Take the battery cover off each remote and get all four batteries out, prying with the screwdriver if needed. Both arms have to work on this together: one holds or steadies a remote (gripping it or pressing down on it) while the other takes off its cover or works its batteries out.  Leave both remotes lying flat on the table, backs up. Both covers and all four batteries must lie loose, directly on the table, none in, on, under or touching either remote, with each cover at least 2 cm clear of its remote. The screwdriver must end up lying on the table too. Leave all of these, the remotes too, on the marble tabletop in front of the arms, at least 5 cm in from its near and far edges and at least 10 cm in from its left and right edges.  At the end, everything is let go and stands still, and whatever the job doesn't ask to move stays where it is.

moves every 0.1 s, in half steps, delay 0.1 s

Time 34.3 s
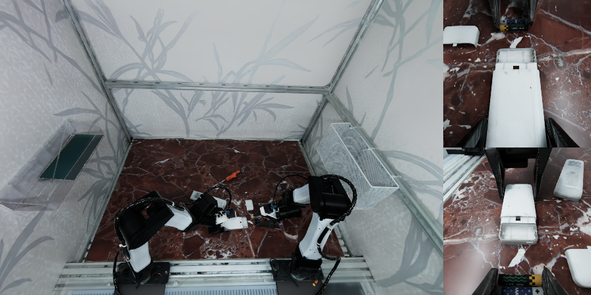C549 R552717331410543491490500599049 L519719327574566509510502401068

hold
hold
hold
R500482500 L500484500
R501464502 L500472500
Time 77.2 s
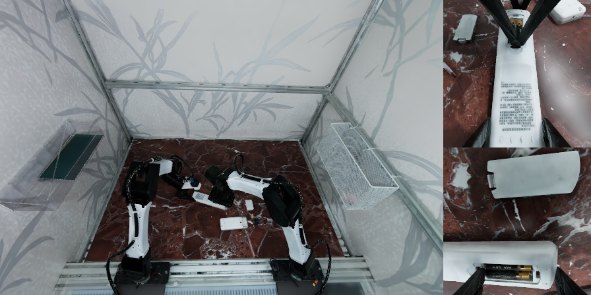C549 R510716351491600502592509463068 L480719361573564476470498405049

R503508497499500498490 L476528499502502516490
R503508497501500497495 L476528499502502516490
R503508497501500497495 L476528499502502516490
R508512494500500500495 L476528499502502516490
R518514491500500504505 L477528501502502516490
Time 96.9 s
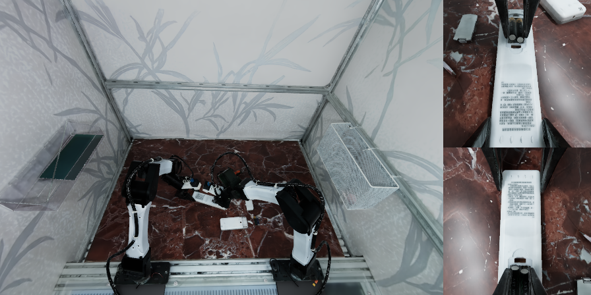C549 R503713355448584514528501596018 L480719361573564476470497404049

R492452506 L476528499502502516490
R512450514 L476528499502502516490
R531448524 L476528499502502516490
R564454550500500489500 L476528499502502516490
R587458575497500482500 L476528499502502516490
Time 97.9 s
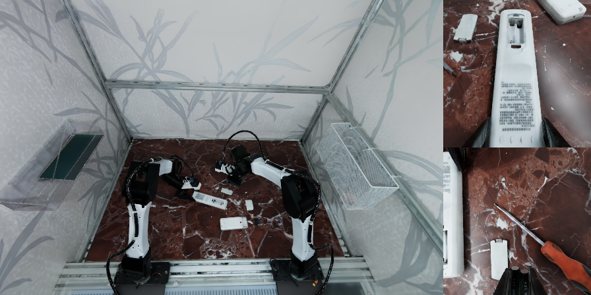C549 R522708378462591514532499595018 L480719361573564476471497404049

R549546510494492485500 L476528499502502516490
R528532504499492492500 L476528499502502516490
R513524501500494496500 L476528499502502516490
R508518499 L476528499502502516490
R507518497 L476528499502502516490
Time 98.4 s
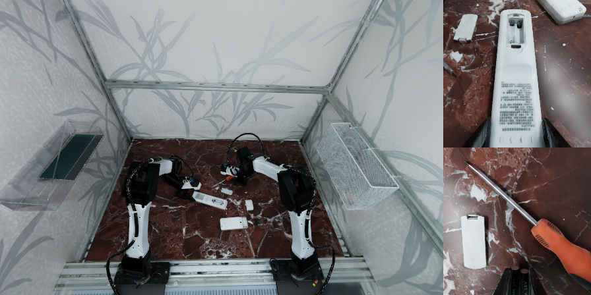C549 R529716381467594510529500596018 L480719361573564476471497404049

R510516492 L476528499502502516490
R511516489496500495500 L476528499502502516490
R510514487496500495500 L476528499502502516490
R510514487496500495500 L476528499502502516490
R510514487496500495500 L476528499502502516490
R512514487494500496500 L476528499502502516490
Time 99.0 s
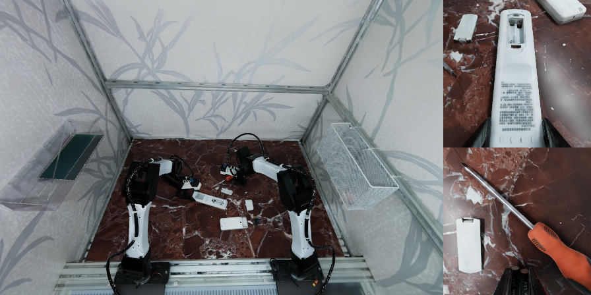C549 R529716382467594511529499596018 L480719361573564476471497404049

R511512489496500495500 L476528499502502516490
R508508493 L476528499502502516490
R506504493 L476528499502502516490
R505502496 L476528499502502516490
R503500497 L476528499502502516490
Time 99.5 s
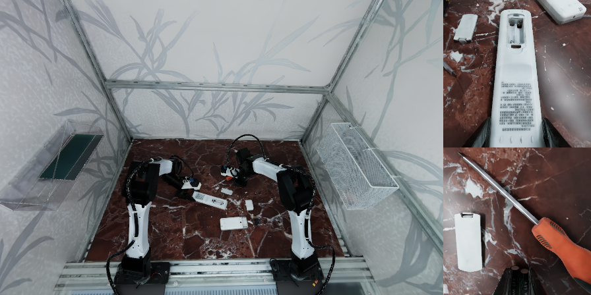C549 R530718381468594510529500596018 L480719361573564476471497404049

L476528499502502516490
L476528499502502516490
L476528499502502516490
L476528499502502516490
L476528499502502516490
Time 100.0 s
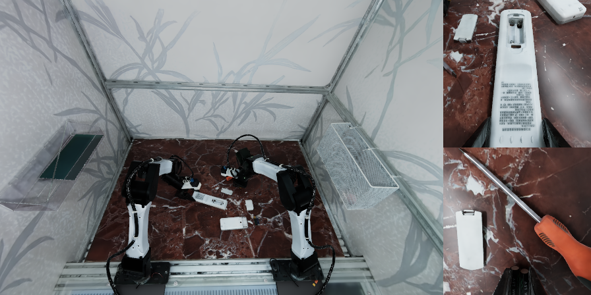C549 R530718380469595509529501596018 L480719361573564476471497404049

L476528499502502516490
L482522499503502512490
L487514501501502508490
L494508500502500504490
L498502501500500500490
R498498501500500500514 L498502501500500500525
R498500501500500500511 L497504499501500502525
R498498501500500500506 L498502501501500502518
R499500503
R498498501
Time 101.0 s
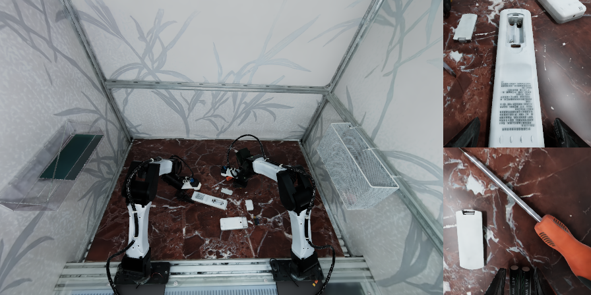C549 R530718380469595508529501596029 L479719361573564476470498405072

hold
R499482503 L498488501
R499464503 L498474501
R503440501 L498454501
R508418499 L498434501
R544394486511514506500 L494412500
R579372476522528512500 L492392501
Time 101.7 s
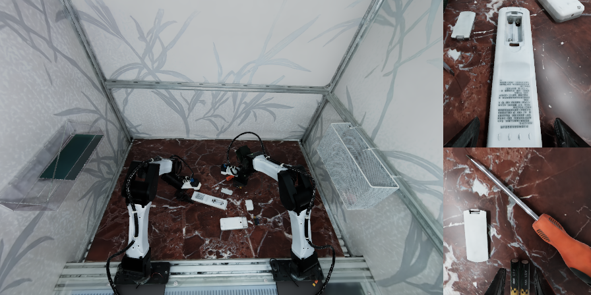C549 R531713380470595507529502596029 L479718361571566475470496405073

R589390474532542519500 L469378504506482493500
R575422487537548522500 L444376501507464491500
R534464503529534518500 L435396499507442486500
R509484516518520512500 L441420498510428483500
R494482526515512509500 L466444507513430479500
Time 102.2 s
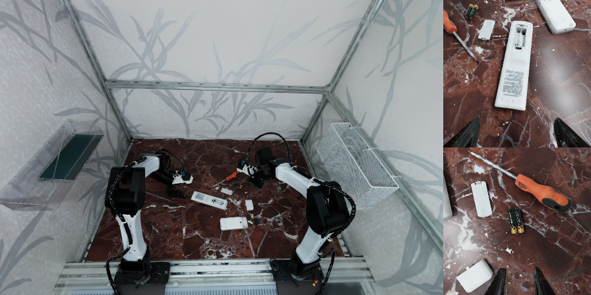C549 R546700373466591525549494587029 L468704360573568490489498401073

R493482520514508507500 L480452525518438480500
R495484513510506504500 L496452538518460482500
R496486510509504505500 L505452539518478482500
R498486505508502503500 L508454531515490483500
R499486503505502502500 L512456519513496484500
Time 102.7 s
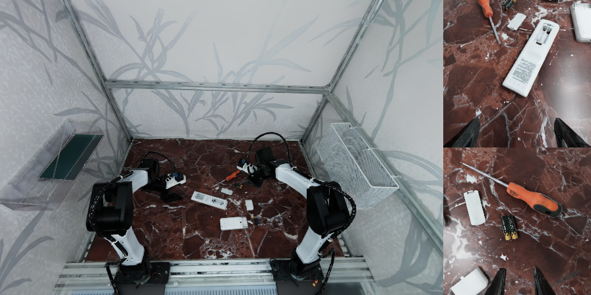C549 R545699376465589530552492585029 L463703360573567515520500402073

R498488501 L513458510511498485500
R499494503 L511460506512500487500
L510464504510502487500
L508472503507502491500
L505484502504502494500
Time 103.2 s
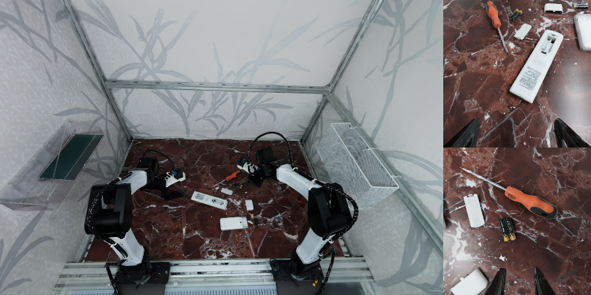C549 R545697376465588532553490584029 L464699362576563519522503402073

L503492501
L501496502
hold
hold
hold
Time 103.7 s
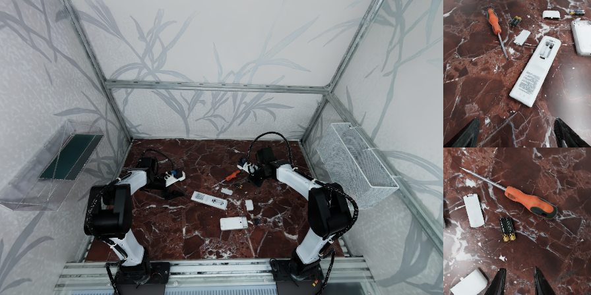C549 R545697376465588532553490584029 L464697362577561519522503402073

hold
hold
hold
hold
hold
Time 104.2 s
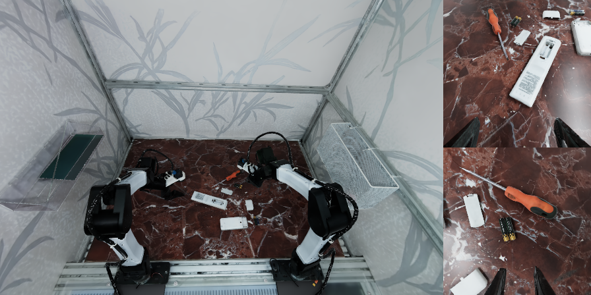C549 R545697376465588532553490584029 L464697362577561519522503402073

hold
hold
hold
hold
hold
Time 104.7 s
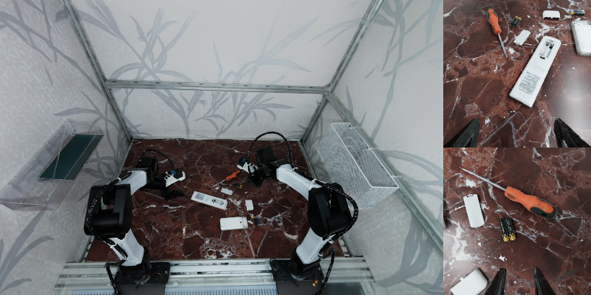C549 R545697376465588533553490584029 L464697362577561519522503402073

done
